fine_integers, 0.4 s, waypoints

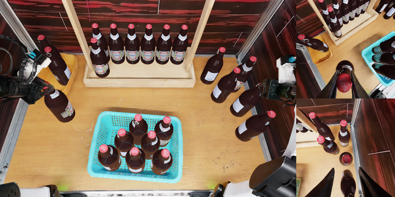R 371 -486 269, 64 -6 -77, -8 -100 2, 57. L 341 298 312, 51 -36 -78, -59 -81 -1, 29. Camera -7 -12 867, 48 -4 -88, -1 -100 3
37112,-48593,26881,29116,-1080,10545,5689,34108,29844,31205,26546,-8643,9367,2864

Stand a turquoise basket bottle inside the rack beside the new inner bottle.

37043,-48686,26553,29209,-1276,10585,5662,36216,31645,28287,24255,-10674,9374,0
